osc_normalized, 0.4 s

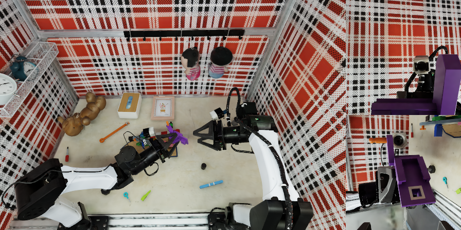R 228 -160 317, 15 93 -35, 2 -36 -93, 58. L 248 -74 277, 53 -83 15, -2 17 99, 40. Camera -133 -64 879, 64 0 -77, -1 -100 -1

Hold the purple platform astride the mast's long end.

[0.002, 0.000, -0.001, -0.002, -0.011, 0.002, -0.24, 0.002, -0.020, 0.005, -0.026, 0.013, -0.021, 1.00]
